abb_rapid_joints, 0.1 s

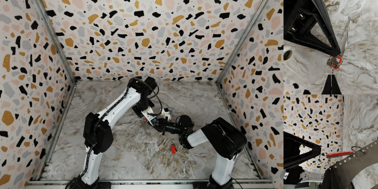R joints 29 110 33 76 -46 91, 299 6 136, 24 97 -1, -3 -1 -100, 2. L joints -37 119 118 -81 7 110, 333 33 165, 5 -18 -98, -54 82 -18, 2. Camera -115 75 875, 64 -2 -77, -1 -100 2
T_ROB_R: MoveAbsJ [29.3,109.7,33.0,75.6,-46.3,90.9], vmax, fine, tool0;
T_ROB_R: g_MoveTo 1.8;
T_ROB_L: MoveAbsJ [-37.4,118.8,118.0,-80.6,6.5,109.8], vmax, fine, tool0;
T_ROB_L: g_MoveTo 2.2;

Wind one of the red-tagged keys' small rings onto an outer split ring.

T_ROB_R: g_MoveTo 0.5;
T_ROB_L: MoveAbsJ [-35.5,105.5,100.8,-62.7,12.5,111.4], vmax, fine, tool0;
T_ROB_L: g_MoveTo 6.4;
